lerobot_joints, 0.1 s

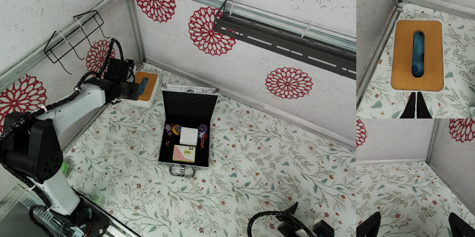R joints 3 91 13 61 22 2, 358 -346 116, 92 -32 -22, -31 -95 7, 93. L joints 11 110 83 -26 -6 -6, 486 409 129, 57 20 -79, 32 -95 -1, 3. Camera 154 -3 764, 42 24 -87, 49 -87 -1
{"right_j1.pos": 3.0, "right_j2.pos": 90.6, "right_j3.pos": 13.4, "right_j4.pos": 60.5, "right_j5.pos": 22.4, "right_j6.pos": 1.8, "right_grip.pos": 100, "left_j1.pos": 11.3, "left_j2.pos": 110.4, "left_j3.pos": 83.0, "left_j4.pos": -26.5, "left_j5.pos": -5.8, "left_j6.pos": -6.4, "left_grip.pos": 4}

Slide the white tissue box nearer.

{"right_j1.pos": 3.0, "right_j2.pos": 90.6, "right_j3.pos": 13.4, "right_j4.pos": 60.5, "right_j5.pos": 22.4, "right_j6.pos": 1.8, "right_grip.pos": 100, "left_j1.pos": 12.7, "left_j2.pos": 123.6, "left_j3.pos": 105.3, "left_j4.pos": -53.6, "left_j5.pos": -1.9, "left_j6.pos": -6.4, "left_grip.pos": 0}
